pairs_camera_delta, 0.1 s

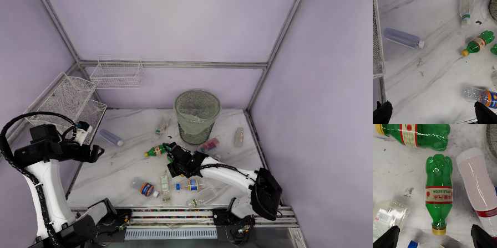R -40 212 801, -28 21 94, 85 -40 35, 84. L -411 109 661, 13 7 99, 97 19 -14, 93. Camera 880, 2 -63 -77

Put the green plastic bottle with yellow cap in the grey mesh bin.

R: position x=-17 y=-1 z=+38 rotation rx=+2.4 ry=-2.7 rz=+2.6 grip=+1 | L: position x=+0 y=+0 z=+0
